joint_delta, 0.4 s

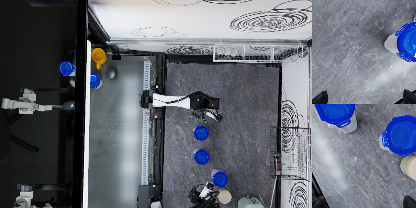R joints 14 83 90 -83 -17 -49, 261 -187 248, 14 34 -93, 91 -42 -2, 93. L joints -2 77 81 -76 11 31, 276 260 236, 29 -21 -93, -57 -82 1, 94. Camera 23 256 2016, -1 2 -100, 100 2 -1

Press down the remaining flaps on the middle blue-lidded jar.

done
